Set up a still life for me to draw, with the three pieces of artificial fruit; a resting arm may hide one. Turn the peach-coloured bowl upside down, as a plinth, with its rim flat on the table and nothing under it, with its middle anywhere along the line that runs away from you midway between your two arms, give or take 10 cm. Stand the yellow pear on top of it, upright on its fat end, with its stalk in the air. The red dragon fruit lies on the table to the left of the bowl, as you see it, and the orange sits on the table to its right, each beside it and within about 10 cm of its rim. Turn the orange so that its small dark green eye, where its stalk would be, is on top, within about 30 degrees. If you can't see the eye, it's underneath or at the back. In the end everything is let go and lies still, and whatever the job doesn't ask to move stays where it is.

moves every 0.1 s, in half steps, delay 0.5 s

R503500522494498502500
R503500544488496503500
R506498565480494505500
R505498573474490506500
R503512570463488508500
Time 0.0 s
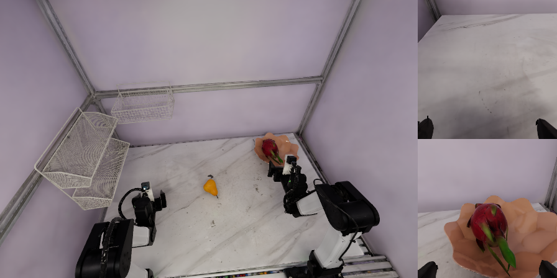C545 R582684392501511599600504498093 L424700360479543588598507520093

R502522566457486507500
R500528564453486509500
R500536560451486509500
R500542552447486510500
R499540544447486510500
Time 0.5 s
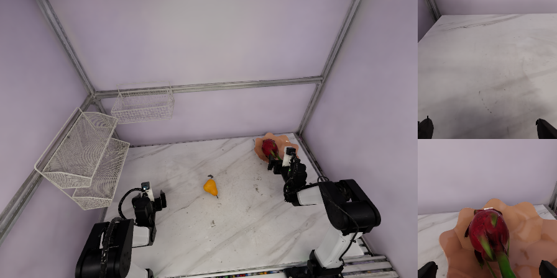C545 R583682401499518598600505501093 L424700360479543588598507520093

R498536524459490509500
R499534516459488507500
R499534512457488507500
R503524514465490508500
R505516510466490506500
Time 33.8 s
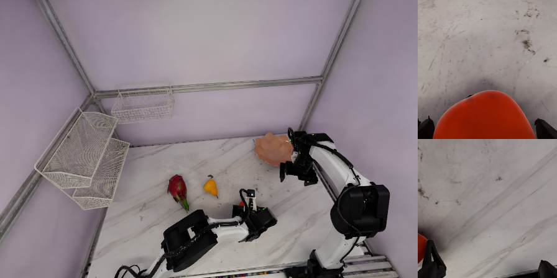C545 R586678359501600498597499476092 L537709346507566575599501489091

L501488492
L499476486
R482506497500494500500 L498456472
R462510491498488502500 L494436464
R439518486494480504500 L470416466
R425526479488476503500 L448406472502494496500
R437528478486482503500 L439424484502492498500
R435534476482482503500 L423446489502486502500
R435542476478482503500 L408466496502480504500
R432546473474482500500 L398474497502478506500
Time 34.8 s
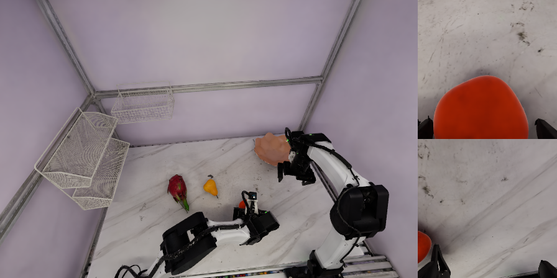C545 R582678359501600499598499481092 L537706342508567574599503487091

R424544473474480500500 L393468505504474502500
R424538475474482500500 L391462509504470500500
R428536475476482498500 L393464509504470500500
R428536473474484498500 L391468509504470502500
R430538469474484496500 L387472508506470502500
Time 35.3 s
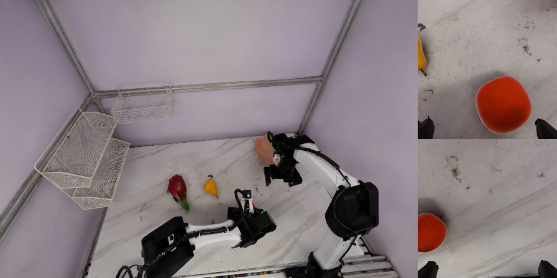C545 R567680356499600496600501497092 L529694338506565575600501491091

R432536467474484494500 L387474506504470502500
R440536468476486494500 L387474506506468502500
R448534470478488493500 L387472508506468502500
R456534473478488493500 L389476507506468504500
R475528478482494493500 L387478506504468504500
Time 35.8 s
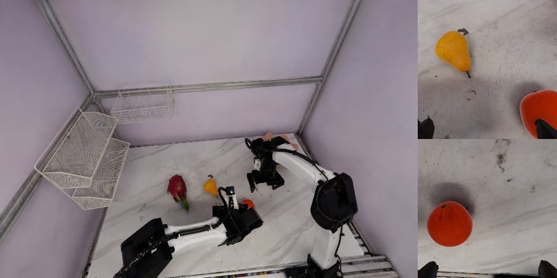C545 R551685354499599487599502513092 L512688339495564577600500506091

R491524479484498493500 L387478504504466504500
R507520482484502493500 L388480502504466506500
R509520485486502493500 L390480503504468506500
R509520485486502493500 L396484499504470506500
R509520487486502493500 L404486498502474506500
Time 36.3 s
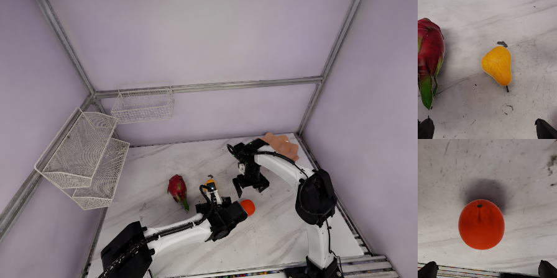C545 R537688351502598481597503525092 L494683342481562577597500524091

R509518489488502493500 L418488496502476504500
R507512492492502495500 L442492494500484504500
R504504494 L448494493500486504500
L453494491500488504500
L450494493500488504500
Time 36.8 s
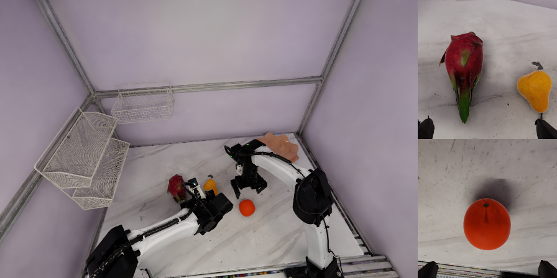C545 R536689350502598479596503526092 L477680345467560573591499542091

L453494491500488504500
L457494491500490504500
L458496491500490506500
L457496491500490506500
L458496491500490506500
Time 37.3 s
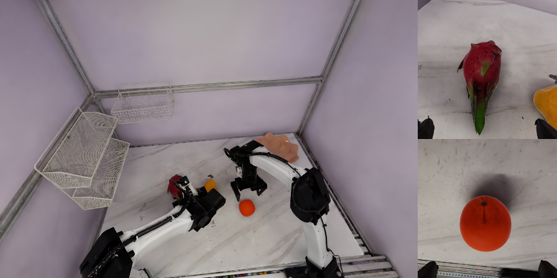C545 R537691348505597475597502525092 L470678346460559570587499550091

L465496490500492504500
L471496488500494504500
L475498488498494504500
L475498488498496504500
L477500488498496504500
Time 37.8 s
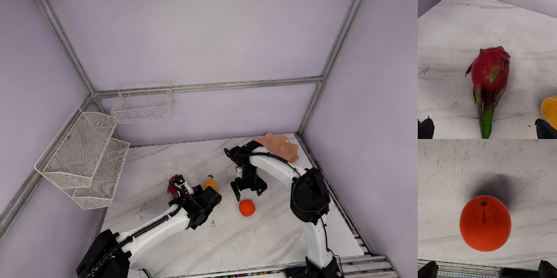C545 R537691348505597475597502525092 L466677347457559569585499553091

L479498489
L483498491
L486500493
L492502495
L496502498
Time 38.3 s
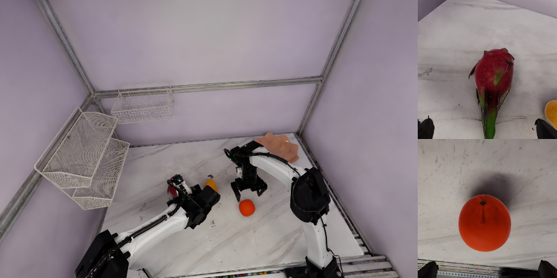C545 R537691348505596474597502525092 L464677346456559568584500555091

hold
hold
hold
hold
hold
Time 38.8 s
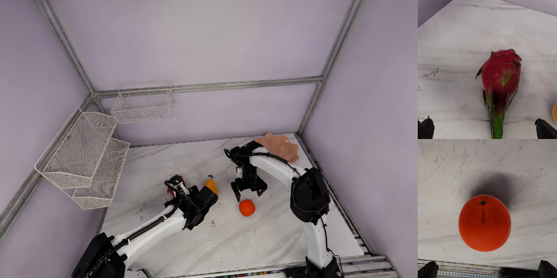C545 R537691348505596474597502525092 L462677345454559567583501556091

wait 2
R498530494
R497554488
R497558488
R490556497
R484548503506500504500
R484546501506500504500
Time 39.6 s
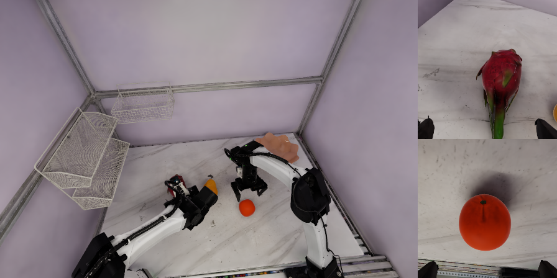C545 R537691348505597475597502525092 L462677345454559567583501556091

R484540501
R486534501
R488528503
R488526501
R490524501
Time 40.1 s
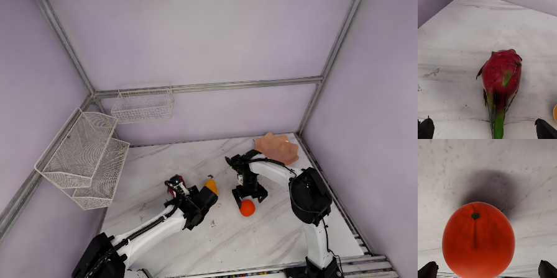C545 R539701344506596473597501525092 L462677345454559567583501556091

R490524499
R492526497
R492522497
R492516497
R492512499
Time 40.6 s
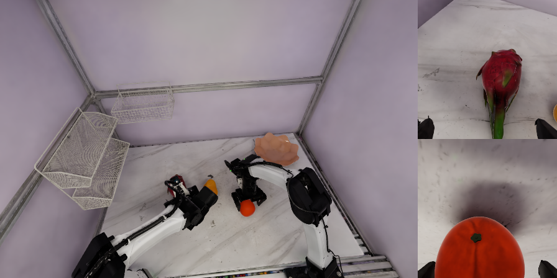C545 R538706344505597474597501525092 L462677345454559567583501556091

R492512499
R492510497
R494510498
R494510498
R498510498
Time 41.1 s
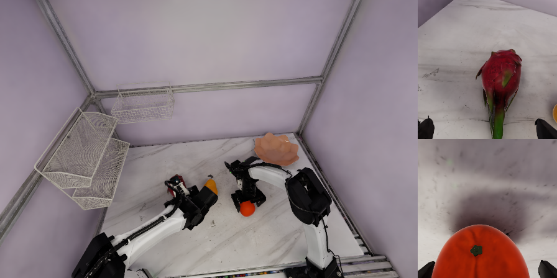C545 R538709344505597475597502525092 L462677345454559567583501556091

R500510500
R500510498
R500508498
hold
hold
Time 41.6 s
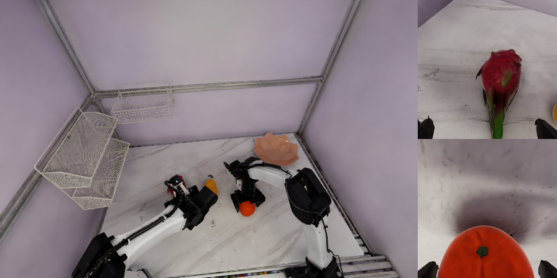C545 R537709344504597476597502525092 L462677345454559567583501556091

hold
hold
R500500500500500500460
R500500500500500500460
R500500500500500500477
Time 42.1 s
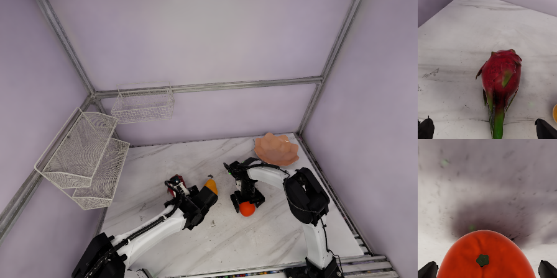C545 R537710344505597475597502525092 L462677345454559567583501556091

R500500500500500500482
R500500500500500500483
R500500500500500500483
hold
hold
hold
